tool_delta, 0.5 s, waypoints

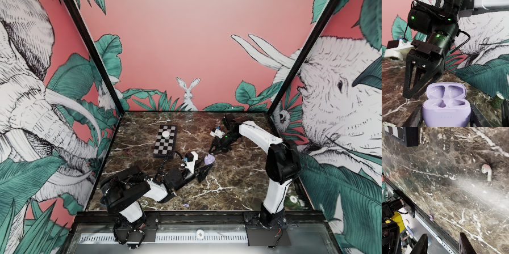R 126 738 427, -61 76 -21, 75 65 15, 33. L 85 686 340, 82 -8 56, 51 -33 -79, 49. Camera 880, 1 77 63, 100 -1 0

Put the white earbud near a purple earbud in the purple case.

R556548574421499479501 L501500500500500500458
